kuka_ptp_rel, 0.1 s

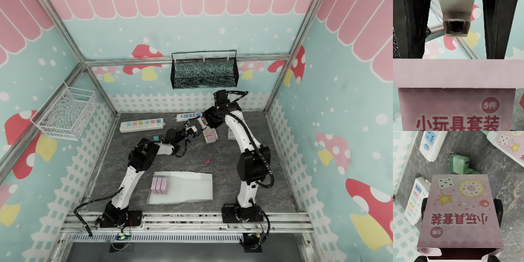R joints 13 104 104 -57 -21 67, 432 -145 236, 42 45 -78, -61 -50 -62, 44. L joints -35 147 91 81 31 28, 466 -122 180, 35 -87 36, -61 -50 -62, 65. Camera -152 -93 922, 60 0 -80, -3 -100 -2

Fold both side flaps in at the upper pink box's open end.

R: PTP_REL {A1 0.04, A2 0.32, A3 -0.02, A4 0.35, A5 0.01, A6 0.05}
R: GRIP(43.9)
L: GRIP(60.7)
